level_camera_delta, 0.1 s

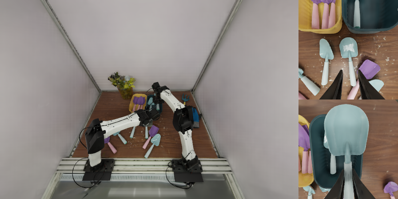R 69 678 527, 0 95 31, 100 1 -5, 20. L -39 690 333, -2 92 40, 100 5 -6, 35. Camera 800, -1 77 64, 100 2 0

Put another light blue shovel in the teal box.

R497500505497504498480 L498530487508489497501
